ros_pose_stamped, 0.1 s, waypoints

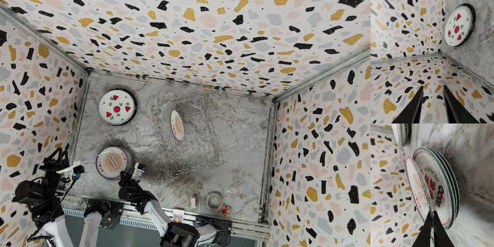R 206 230 62, 42 72 -55, -30 -46 -83, 4. L 295 436 299, 92 11 -37, -37 -6 -93, 36. Camera 399 -89 1119, 12 2 -99, 16 -99 0
right_pose: {position: {x: 0.2060, y: 0.2298, z: 0.0617}, orientation: {x: -0.847, y: 0.240, z: -0.115, w: 0.459}}
right_gripper: {position: 0.0043}
left_pose: {position: {x: 0.2946, y: 0.4359, z: 0.2985}, orientation: {x: -0.623, y: 0.545, z: -0.376, w: 0.417}}
left_gripper: {position: 0.0364}

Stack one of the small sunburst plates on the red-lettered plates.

right_pose: {position: {x: 0.2047, y: 0.2255, z: 0.0356}, orientation: {x: -0.855, y: 0.247, z: -0.110, w: 0.443}}
right_gripper: {position: 0.0169}
left_pose: {position: {x: 0.2946, y: 0.4357, z: 0.2989}, orientation: {x: -0.621, y: 0.544, z: -0.376, w: 0.422}}
left_gripper: {position: 0.0368}
